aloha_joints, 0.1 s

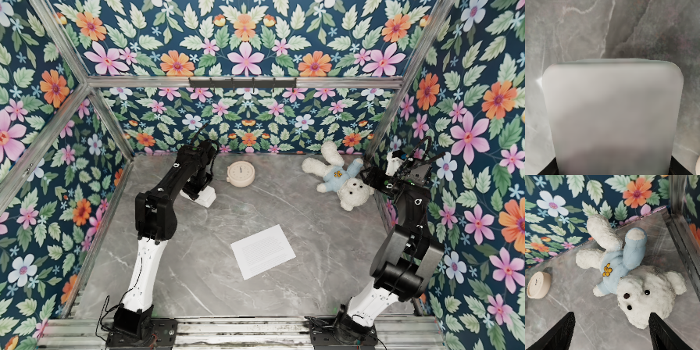R joints -29 100 80 -25 -36 6, 454 -448 208, 77 23 -59, -11 -87 -48, 71. L joints -16 147 140 -82 -12 -79, 485 201 67, 7 20 -98, 89 -46 -3, 62. Camera -99 -50 935, 61 -1 -79, -1 -100 1
[-0.287, 2.562, 2.440, -1.433, -0.210, -1.371, 0.68, -0.507, 1.749, 1.392, -0.437, -0.627, 0.097, 0.77]

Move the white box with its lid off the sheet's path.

[-0.331, 2.523, 2.415, -1.441, -0.214, -1.410, 0.23, -0.507, 1.749, 1.392, -0.437, -0.627, 0.097, 0.78]
